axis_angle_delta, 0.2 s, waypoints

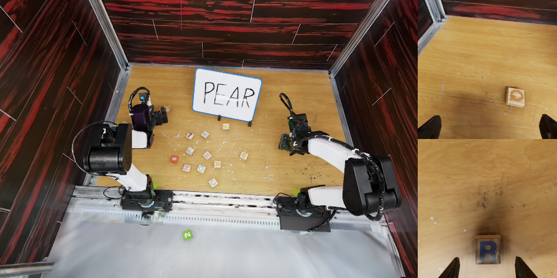R 259 -275 40, 39 -9 -92, -21 -98 0, 56. L 381 338 87, 88 12 -46, 15 -99 3, 94. Camera -173 49 889, 46 3 -89, 5 -100 0

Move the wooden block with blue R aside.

right position: 0.5 -0.1 -2.2; rotation: 0.03 -0.91 -0.42 0.6
